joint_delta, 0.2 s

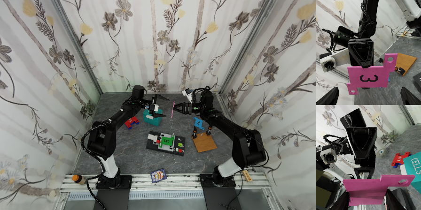R joints 13 91 62 14 -73 31, 341 -60 297, 6 100 -8, 70 -9 -71, 53. L joints -20 103 80 0 78 68, 341 -2 302, -18 -98 -10, -68 20 -70, 94. Camera -130 52 908, 63 -1 -78, -2 -100 0

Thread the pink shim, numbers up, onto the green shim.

R500500500500500500494 L489517492571500451501
